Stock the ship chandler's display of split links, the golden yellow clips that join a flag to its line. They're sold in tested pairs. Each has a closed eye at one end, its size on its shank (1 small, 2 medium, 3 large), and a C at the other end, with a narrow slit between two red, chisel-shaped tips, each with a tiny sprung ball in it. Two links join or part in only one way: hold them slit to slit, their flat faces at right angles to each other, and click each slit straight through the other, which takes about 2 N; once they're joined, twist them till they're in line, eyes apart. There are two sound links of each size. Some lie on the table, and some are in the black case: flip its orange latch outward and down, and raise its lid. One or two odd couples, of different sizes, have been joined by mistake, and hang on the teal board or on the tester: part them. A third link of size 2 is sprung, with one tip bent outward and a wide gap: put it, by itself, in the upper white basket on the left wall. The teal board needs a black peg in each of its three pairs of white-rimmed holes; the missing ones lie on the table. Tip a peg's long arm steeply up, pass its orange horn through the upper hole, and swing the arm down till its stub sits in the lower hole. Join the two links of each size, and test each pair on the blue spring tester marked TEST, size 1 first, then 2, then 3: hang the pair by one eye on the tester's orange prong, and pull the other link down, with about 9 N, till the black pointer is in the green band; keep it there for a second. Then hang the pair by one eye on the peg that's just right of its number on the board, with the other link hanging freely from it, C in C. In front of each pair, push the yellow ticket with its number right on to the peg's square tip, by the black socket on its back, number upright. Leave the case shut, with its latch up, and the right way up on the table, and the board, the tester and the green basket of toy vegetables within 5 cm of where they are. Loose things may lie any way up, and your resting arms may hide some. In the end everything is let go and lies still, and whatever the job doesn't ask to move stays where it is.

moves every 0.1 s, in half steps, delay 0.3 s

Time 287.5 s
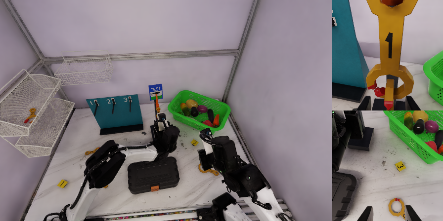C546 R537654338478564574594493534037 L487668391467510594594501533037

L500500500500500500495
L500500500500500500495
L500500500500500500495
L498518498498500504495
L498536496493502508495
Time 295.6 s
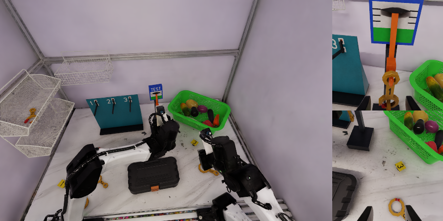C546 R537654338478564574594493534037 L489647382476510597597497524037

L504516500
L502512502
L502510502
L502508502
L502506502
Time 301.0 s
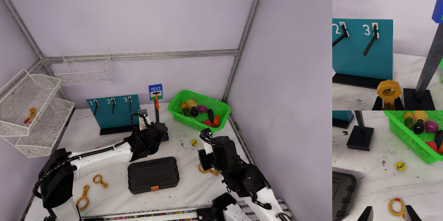C546 R537654338478564574594493535037 L466651375469526592595505530010

L421500487480518495490
L425502487480518497490
L425502487480518497490
L425502487480518495490
L427504485480520495490
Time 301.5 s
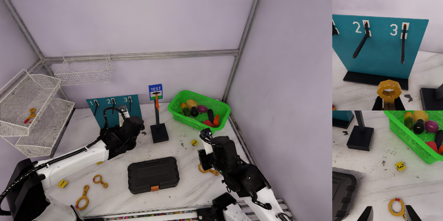C546 R537654338478564574594493535037 L447649375473537589596503528010

L427504485480520495490
L431504485480522495490
L435504486482522495490
L435504484482522495490
L437504484482522495490
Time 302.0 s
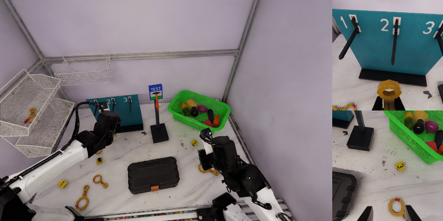C546 R537654338478564574594493535037 L428649375477548585597502525010

L441502484482524495490
L454502497486522495490
L471494508492522493490
L487482517500522494490
L500486528504518496490
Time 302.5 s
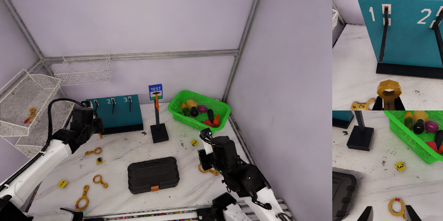C546 R537654338478564574594493535037 L409652373480560577597503522010

L510492529504516496490
L516490531506514498490
L512482531510510497490
L510472527514508497490
L508470527516506497490
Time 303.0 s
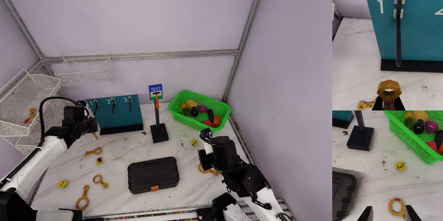C546 R537654338478564574594493535037 L404656375486566574599503516010

L508472527516506497490
L508476529516506499490
L508476527516506499490
L509472523516506499490
L507470518516506499490
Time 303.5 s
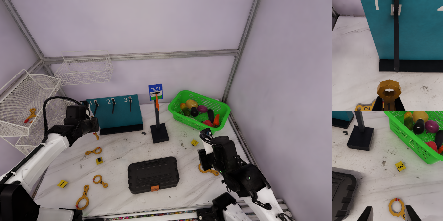C546 R537654338478564574594493535037 L404658378487567573599503515010

L507472516514506499490
L507474514514506497490
L507474514512506497490
L507476511512506499490
L506482506508504499490
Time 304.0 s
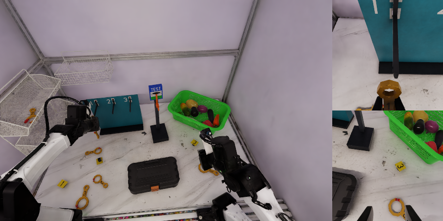C546 R537654338478564574594493535037 L404658379487566574599503515010

L504486502506502500490
L502492498
L500494498
L500496496
L500496496
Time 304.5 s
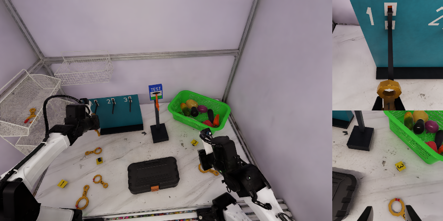C546 R537654338478564574594493535037 L405656381490563577599501512010

L500498496
hold
L500504498
L500506498
L500506498
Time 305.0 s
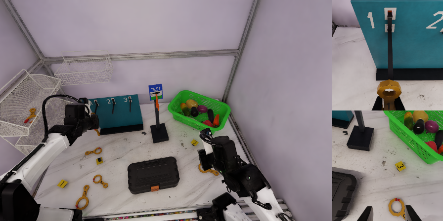C546 R537654338478564574594493535037 L405654381490561578599501512010

L500506498
L498506498
L498506498
L498506498
L500504498
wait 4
L502502498498502498490
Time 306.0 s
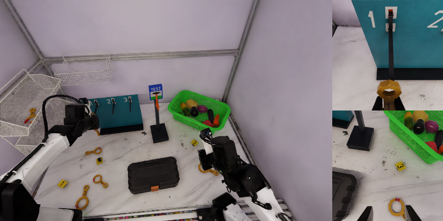C546 R537654338478564574594493535037 L404655381489562578599501513010

L504504498
L504516500494502498490
L506528502490502497490
L506540506488502497490
L505552508484502499490
L505546508486502499490
L506534504490502497490
L504524506506502500490
L501522510520502501490
L499520514532502504490
L497516516536502506490
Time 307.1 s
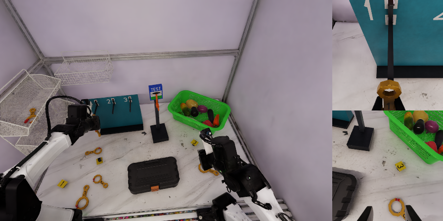C546 R537654338478564574594493535037 L404658382489564576599502513010

L497512522538502508490
L496506528538500508490
L496504532530500508490
L496502534520500507490
L498500532514502505490
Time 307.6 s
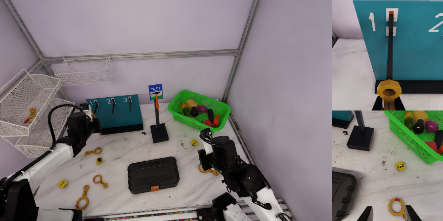C546 R537654338478564574594493535037 L404659384488546588599500513010

L498498530510502505490
L500498528510502503490
L498496528512502503490
L498496524510502503490
L499496518506502502490
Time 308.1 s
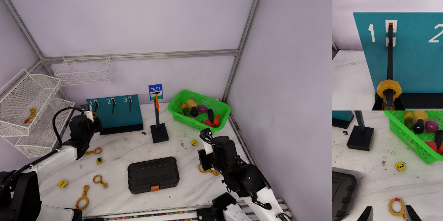C546 R537654338478564574594493535037 L403659389487534593599502513010

L497496512
L497496512
L497496512
L497496512
L499496510
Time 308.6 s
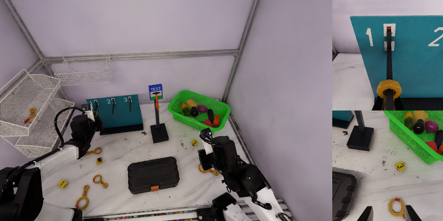C546 R537654338478564574594493535037 L403659390487531594599502513010

L501496508
L502496506
L502496504
L502496502
hold
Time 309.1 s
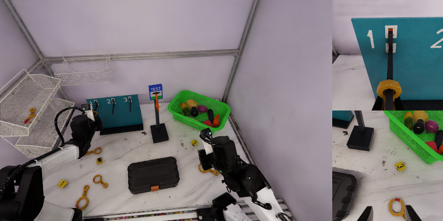C546 R537654338478564574594493535037 L403659391487530594599503513010

hold
hold
hold
hold
hold
hold
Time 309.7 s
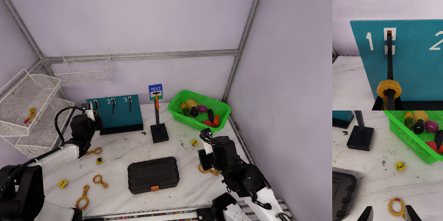C546 R537654338478564574594493535037 L403659392487530595599503513010

hold
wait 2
L500498500502498500525
L500498500502498500525
L500498500502500500520
hold
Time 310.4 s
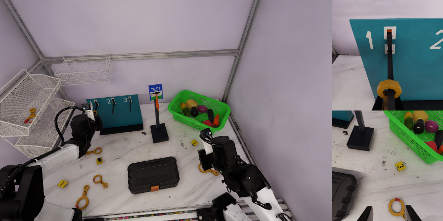C546 R537654338478564574594493535037 L403659392487530594599503513012

hold
hold
L506500470
L512500441
L516504413500502500500
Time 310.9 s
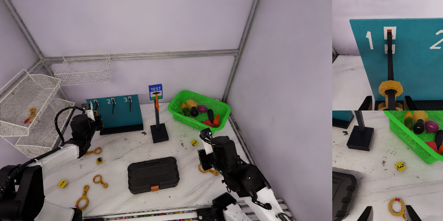C546 R537654338478564574594493535037 L403659392487530594599503513034

L516504403496502504500
L514514403489504507500
L503538426475506516500
L495558448462510524500
L494572466454516531500
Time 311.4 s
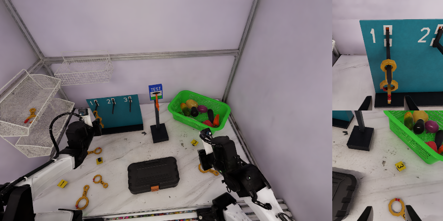C546 R537654338478564574594493535037 L405655381489526596599502511034

L498574472450520533500
L498556476454524533500
L501548478454528531500
L502554476454530529500
L502562472450532529500
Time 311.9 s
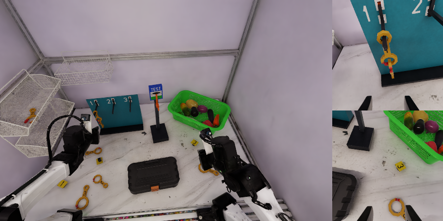C546 R537654338478564574594493535037 L405661373491540591598517503034

L504566468450534527500
L504564468450536525500
L504562466450538523500
L504562466451540519500
L504562462451542517500
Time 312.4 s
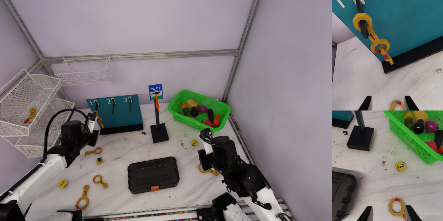C546 R537654338478564574594493535037 L404665371496558582593533481034

L507560460451542513500
L509560456453544511500
L509560456453546507500
L505562456454546505500
L499562456454548503500
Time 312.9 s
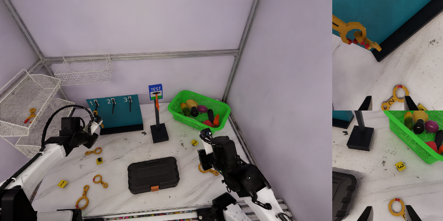C546 R537654338478564574594493535037 L403671369504575566581536454034

L487564459454548503500
L475566460456548505500
L466568462456548505500
L463570459456550505500
L467566460456548503500
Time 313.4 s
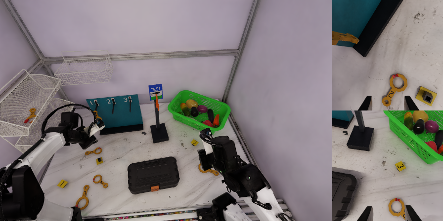C546 R537654338478564574594493535037 L400679368513587547564529429034

L473558458458544501500
L483548455462538500500
L495534452468526498500
L495532452470520498500
L495530454470518498500
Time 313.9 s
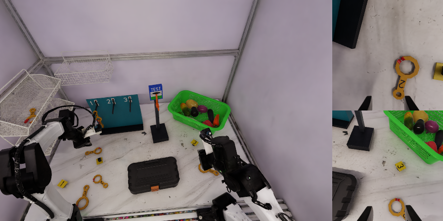C546 R537654338478564574594493535037 L389689369515595527542519411034

L491532457470514498500
L491532455470512498500
L493530453472512498500
L493530453472512498500
L493530453472512498500
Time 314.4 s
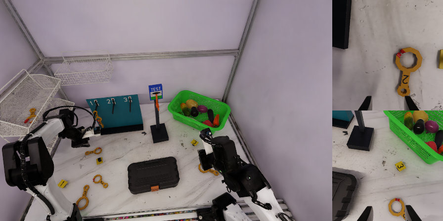C546 R537654338478564574594493535037 L386692370515597520531515406034

L497526454472508496500
L501522454474504496500
L505518454476502494500
L509516454476502494500
L509516454476500494500
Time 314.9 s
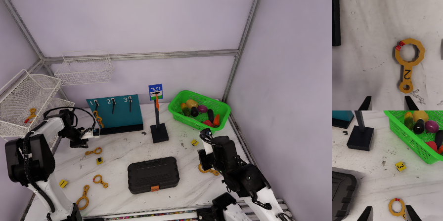C546 R537654338478564574594493535037 L383694370514598515524512404034

L509516454476500494500
L509514456478500495500
L506510464484500495500
L506506474488500495500
L505504484492500497500
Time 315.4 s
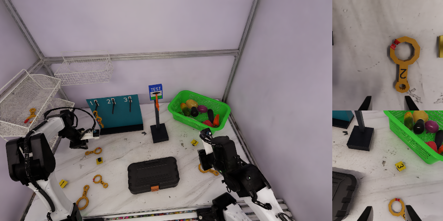C546 R537654338478564574594493535037 L384695368514598511523507403034

L505504490
L504502496
hold
hold
hold
